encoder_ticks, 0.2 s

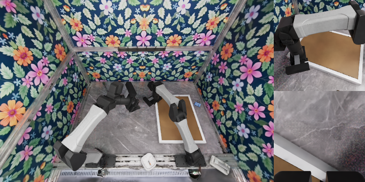R joints 25 147 138 -83 2 -99, 467 -143 36, -2 -5 -100, 83 56 -4, 0. L joints -30 79 85 -42 34 21, 275 53 293, 30 -82 -49, -93 -36 2, 58. Camera -103 47 903, 63 1 -78, 0 -100 -1
2331,3723,3613,1109,2070,920,0,1708,2949,3012,1571,2434,2287,58

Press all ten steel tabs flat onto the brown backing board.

2254,3684,3584,1179,2058,854,0,1708,2949,3012,1571,2434,2287,58
